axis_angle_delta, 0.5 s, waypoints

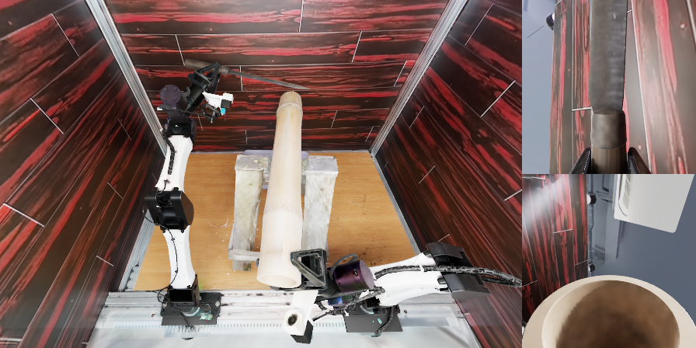R 7 29 462, 6 66 74, -8 -74 67, 76. L 579 197 554, 67 -61 42, 56 5 -83, 25. Camera -118 58 878, 63 0 -78, -1 -100 -1

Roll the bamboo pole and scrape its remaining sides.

right position: -0.1 0.3 -0.3; rotation: -0.99 0.10 0.03 1.3; gripper: 3.6
left position: 0.1 -0.1 0.2; rotation: -0.21 -0.91 0.36 1.0; gripper: 0.0
